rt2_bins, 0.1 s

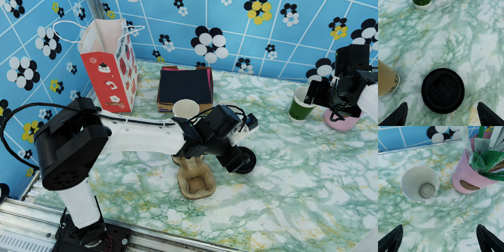R 471 -276 184, 59 -13 -80, -20 -98 2, 94. L 302 -40 99, 44 -54 -72, -77 -64 1, 86. Camera -107 7 728, 59 14 -80, 23 -97 -1

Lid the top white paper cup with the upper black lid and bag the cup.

0 128 128 128 128 128 128 0 128 128 128 128 128 128 25
